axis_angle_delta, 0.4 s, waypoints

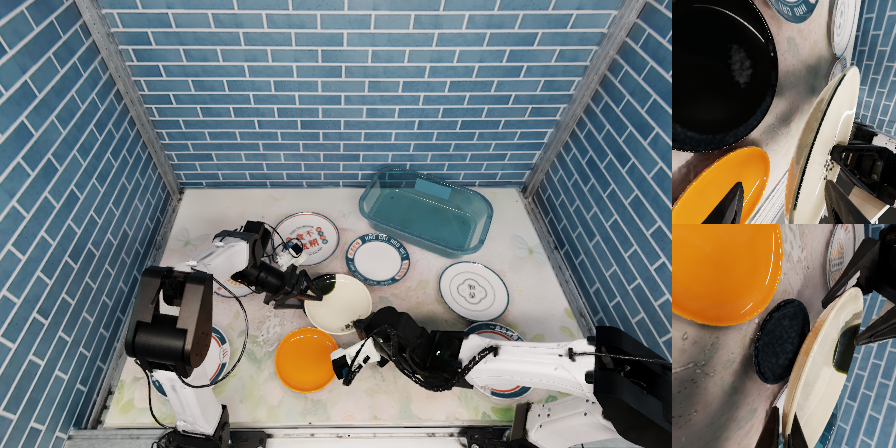R 220 11 117, 61 50 -62, 49 38 79, 4. L 284 120 113, -15 -79 -60, -9 -59 80, 57. Camera -127 67 878, 64 -1 -77, -1 -100 0

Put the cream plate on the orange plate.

right position: 0.0 0.0 0.0; rotation: -0.57 -0.07 0.82 0.6; gripper: 0.0
left position: 0.0 0.0 0.0; rotation: 0.03 0.75 -0.66 0.2; gripper: 0.0
